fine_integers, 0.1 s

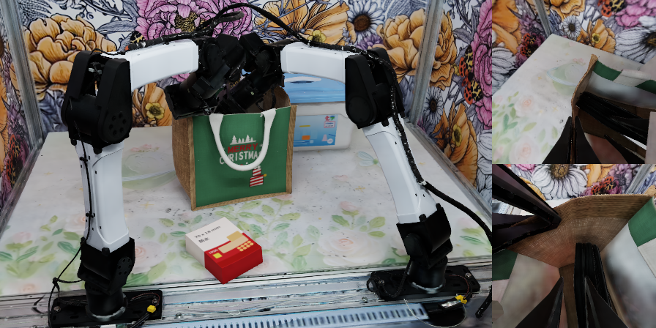R 377 89 187, 2 76 -65, 100 -5 -4, 29. L 354 158 235, 65 36 -67, 47 -88 -2, 6. Camera -721 130 717, 86 -10 -50, -11 -99 0
37733,8937,18721,-17668,-16459,-7705,2906,35391,15848,23456,-26134,-6356,-11616,610

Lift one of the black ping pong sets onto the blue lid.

38646,9072,19062,-17899,-16454,-8066,2819,35207,15965,23573,-26075,-6326,-11655,0
